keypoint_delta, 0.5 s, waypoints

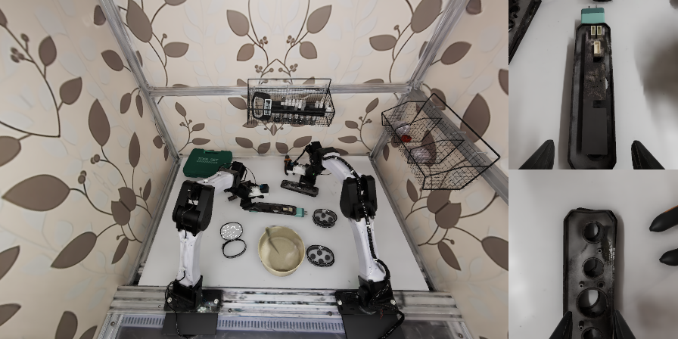R 202 841 649, -34 93 13, 32 -2 95, 31. L -5 824 526, 68 73 -8, -15 3 -99, 65. Camera 887, -3 75 66, 100 4 0

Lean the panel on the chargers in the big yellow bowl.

R500500500501500504498500496 L503525506498498490499503499
